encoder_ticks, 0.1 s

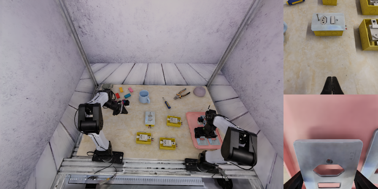R joints -11 80 39 -52 -1 -17, 187 -343 30, -4 1 -100, 9 -100 -1, 75. L joints 7 97 66 -65 45 97, 286 220 124, 2 -71 -70, -100 -3 0, 0. Camera -186 57 890, 65 6 -76, 9 -100 0
1924,2963,2495,1451,2040,1853,75,2126,3155,2803,1311,2556,3150,0

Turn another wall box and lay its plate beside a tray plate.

1916,2985,2482,1506,2040,1856,63,2126,3155,2803,1311,2556,3150,0
